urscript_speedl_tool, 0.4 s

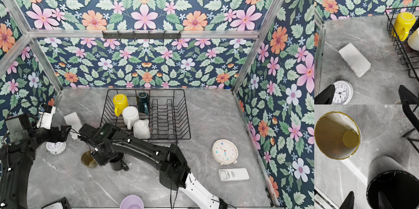R -218 780 331, -21 97 11, 66 6 75, 34. L -420 682 433, 14 61 78, 99 0 -17, 93. Camera 900, 1 78 63, 100 -1 0

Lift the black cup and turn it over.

speedl(in_tool([0.007, -0.002, 0.045, 0.00, 0.03, -0.01]), a=5) # right
rq_move(163) # right
speedl(in_tool([-0.003, 0.001, -0.002, 0.01, -0.01, 0.00]), a=5) # left
rq_move(7) # left
